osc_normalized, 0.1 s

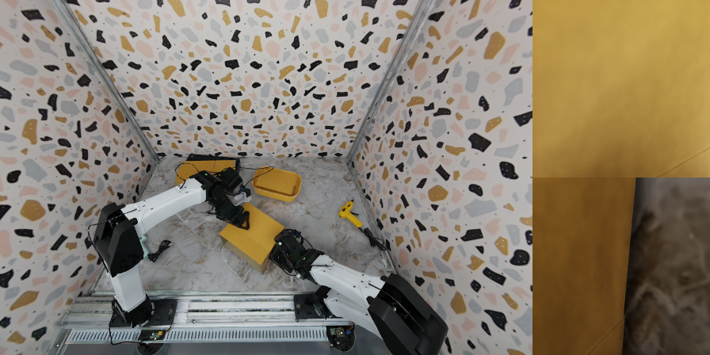R 172 -144 15, 34 40 -85, -43 -74 -52, 0. L 261 -9 128, -16 -37 -91, -52 -75 40, 81. Camera -62 -91 791, 64 -3 -77, -3 -100 2

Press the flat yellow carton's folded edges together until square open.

[0.000, 0.000, 0.000, 0.000, 0.000, 0.000, 1.00, 0.002, 0.001, -0.036, 0.000, 0.000, 0.000, -0.69]
